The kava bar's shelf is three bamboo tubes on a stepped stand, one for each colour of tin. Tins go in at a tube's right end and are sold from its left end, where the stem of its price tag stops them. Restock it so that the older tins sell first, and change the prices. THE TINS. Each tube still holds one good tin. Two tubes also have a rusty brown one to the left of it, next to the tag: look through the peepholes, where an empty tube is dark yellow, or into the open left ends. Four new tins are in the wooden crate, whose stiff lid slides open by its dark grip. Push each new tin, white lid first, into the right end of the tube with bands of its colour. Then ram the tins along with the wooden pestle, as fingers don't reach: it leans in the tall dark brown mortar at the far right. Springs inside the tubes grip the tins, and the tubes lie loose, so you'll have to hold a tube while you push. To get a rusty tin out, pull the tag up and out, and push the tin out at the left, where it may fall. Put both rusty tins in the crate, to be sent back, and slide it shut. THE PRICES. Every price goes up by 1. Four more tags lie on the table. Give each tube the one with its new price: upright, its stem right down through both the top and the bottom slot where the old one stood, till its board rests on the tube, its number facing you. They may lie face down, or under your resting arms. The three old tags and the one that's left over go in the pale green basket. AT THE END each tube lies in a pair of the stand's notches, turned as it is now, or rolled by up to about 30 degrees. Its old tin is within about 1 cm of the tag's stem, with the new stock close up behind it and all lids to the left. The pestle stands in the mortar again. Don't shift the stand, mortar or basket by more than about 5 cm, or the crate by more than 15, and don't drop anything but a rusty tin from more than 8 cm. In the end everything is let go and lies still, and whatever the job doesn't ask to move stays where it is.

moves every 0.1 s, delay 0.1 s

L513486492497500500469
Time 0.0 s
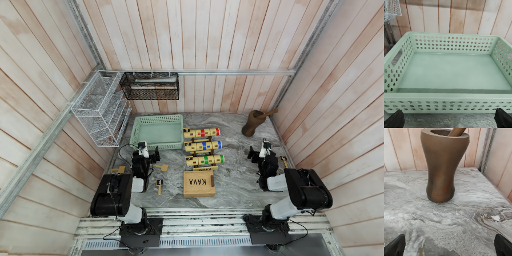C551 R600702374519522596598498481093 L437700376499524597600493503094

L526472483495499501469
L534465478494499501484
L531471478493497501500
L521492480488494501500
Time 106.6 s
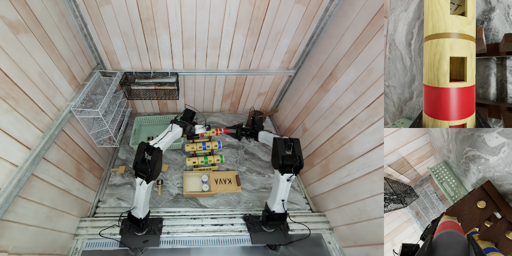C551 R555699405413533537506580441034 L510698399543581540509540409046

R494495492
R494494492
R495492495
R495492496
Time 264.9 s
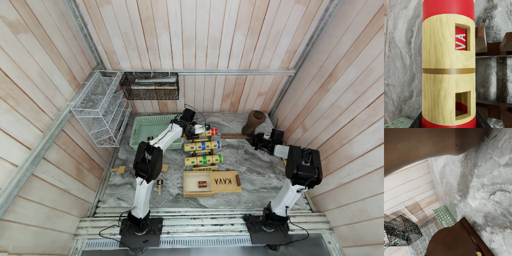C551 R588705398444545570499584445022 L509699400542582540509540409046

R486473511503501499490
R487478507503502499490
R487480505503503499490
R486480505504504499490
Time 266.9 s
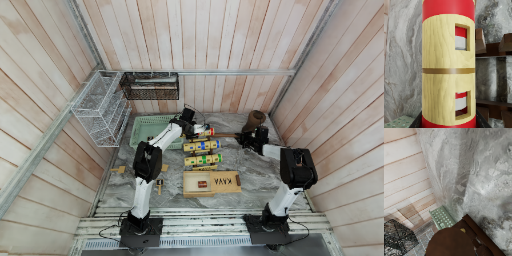C551 R570705399449550570500581441022 L508698401542582540509540409046

R474473503508495503490
R473473503508495503490
R475473502508495504490
R477473502508495504490
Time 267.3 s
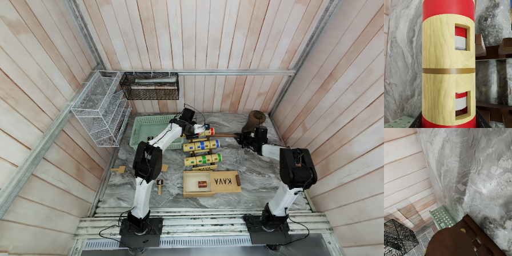C551 R569705400449550570499581441022 L508698401542581541509541409046

R477474502508495503490
R477474502508495503490
R477474502508495503490
R477474502508495503490
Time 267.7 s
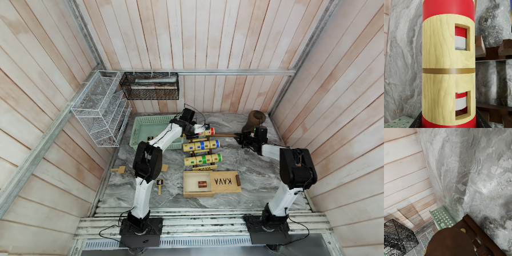C551 R569705400449550570499581441022 L509698401542581541510540409046

R479475502508495504490
R482476501507495504490 L499501498
R486478500506494504490 L499502498
R490480500506495504490 L499503498
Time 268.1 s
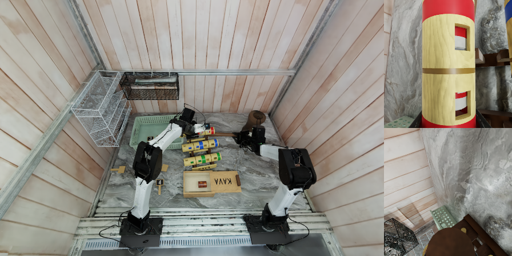C551 R566703400450550571500582443022 L509698401542580542511541409046

R491481500505495504490 L499503497
R492482500505495504490 L498504497
R493484500505495504490 L498504497
R494485500505496504490 L498504497
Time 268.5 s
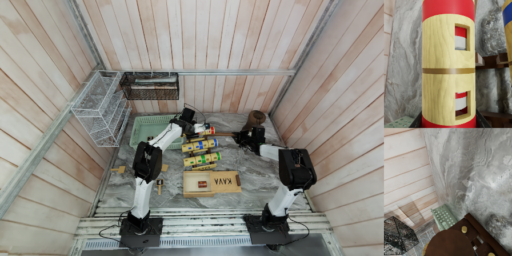C551 R565702400449549571500583444022 L509697401543580542511541410046

R495487501504496503490 L498505497
R496488502504497503490 L498506497
R496489502504497502490 L498506497
R497489502504498502490 L498506497
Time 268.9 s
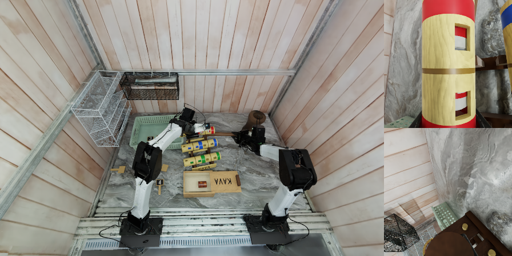C551 R565702400448548571500583444022 L509697401543580542511541410046

R497490502503498502490 L498506497
R497490502503498502490 L498506497
R497490502503498502490 L498505497
R497490502503498502490 L498505497
R497491502503498502490 L499506497
R497491502503498502490 L499505498
R497491502503498502490 L499505497
R497491502503498502490 L499505497
R497492502503498502490 L499505497
R497491502503498502490 L499505498
R497492502503498502490 L499505498
R497492502503498502490 L499504498
R497492502503498502490 L499504499
R497492502503498502490 L500503499
R497492502503498502490 L500504499
R497492502503498502490 L500503499
R497492502503498502490 L499503499
R497492502503498502490 L500503499
R497492502503498502490 L500503499
R497492502503498502490 L500503499
R497492502503498502490 L500503499
R498492502503498502490 L500503499
R494492503503498502490 L500503499
R492492503503498502490 L500503499
R492492503503498502490 L500503499
R489492504503498502490 L500503499
R486492504503498501490 L500503499
R487492504503498501490 L500503499
R487492504503498501490 L500503500
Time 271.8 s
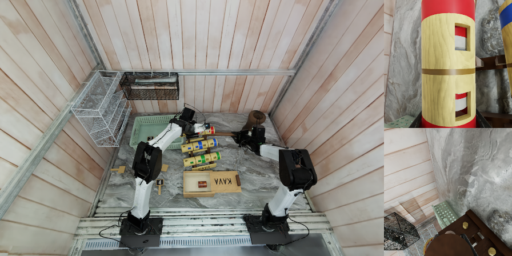C551 R564701400447547570500583444022 L509697401542580542511542410046

R488492505503498501490 L500503500
R488492505503498501490 L500503500
R488492505503498501490 L501503500
R489492505504498501490 L501503500
R489492505504498501490 L501502500
R489492505504498501490 L501502500
R489492505503498501490 L501502500
R489492505504498501490 L501503500
R489492505504498501490 L501502500
R489492505504498501490 L501503500
R489492505504498501490 L501502500
R489492505504498501490 L501502500
R486492505504498501490 L501503500
R483492505504498501490 L501503500
R483492505504498501490 L501502500
R481492505504498501490 L501503500
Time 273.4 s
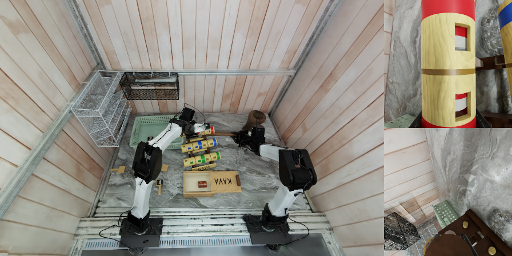C551 R564701399447547570499583444022 L508697401542581542511541410046

R479492505504498500490 L502502500
R480492505504498500490 L503502500
R481492505504498500490 L503503500
R483492505505497500490 L504503499
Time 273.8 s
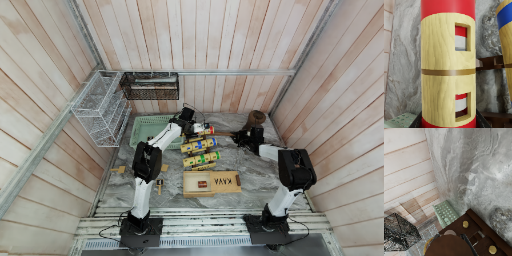C551 R562701400447548570498582443022 L507697401541581542511541410046

R484492505505497500490 L505503499
R484492505505497500490 L505503499
R484492505505497500490 L505503499
R484492505505497500490 L505503499
R484492505505497500490 L505503499
R484492505505497500490 L505503499
R484492505505497500490 L505503499
R484492505505497500490 L505503499
R484492505505497500490 L505503499
R484492505505497500490 L505503499
R484492505505497500490 L505503499
R497499502502499500490 L505503499
R510506499500500500490 L505503499
R510507499 L505503499
R517509497 L505503499
R524511497 L505503499
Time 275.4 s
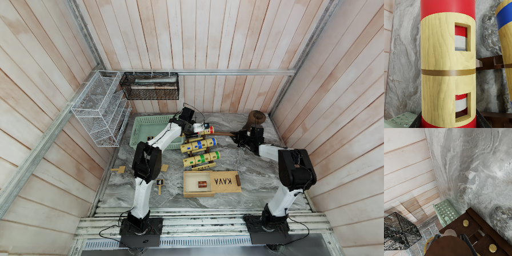C551 R562701399446547570498582443022 L507697401541581542511541410046

R533512495 L505504499
R540514495500503497490 L504504500
R547515493499505495490 L501504502
R552516492499506495490 L498505504
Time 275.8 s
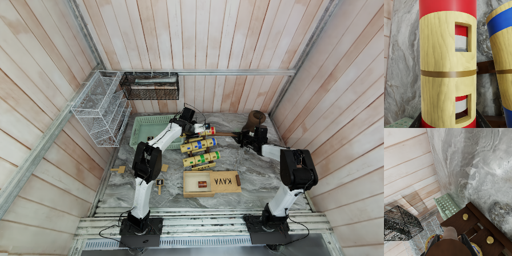C551 R565700398440543567498583444022 L510696400544580540508540409046

R558517489497508495490 L494505506501497501490
R562520486495509495490 L490505507501496502490
R562525483492510495490 L490506507500495501490
R555533480489509495490 L490506507500495501490
